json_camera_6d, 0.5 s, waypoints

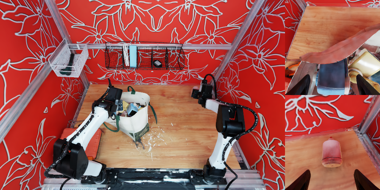R 445 -22 1039, 18 -29 94, 98 16 -14, 73. L -192 63 838, -23 2 97, 97 -6 23, 77. Camera 880, 0 -65 -76
{"right": {"position": [0.445, -0.022, 1.039], "rotation": [0.116, -0.943, -0.311, 0.977, 0.164, -0.135], "gripper": 0.073}, "left": {"position": [-0.192, 0.063, 0.838], "rotation": [-0.058, -0.998, 0.006, 0.973, -0.055, 0.226], "gripper": 0.077}}

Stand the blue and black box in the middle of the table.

{"right": {"position": [0.445, -0.022, 1.040], "rotation": [0.116, -0.944, -0.310, 0.977, 0.164, -0.135], "gripper": 0.074}, "left": {"position": [-0.194, 0.066, 0.862], "rotation": [-0.051, -0.999, 0.016, 0.973, -0.046, 0.225], "gripper": 0.076}}
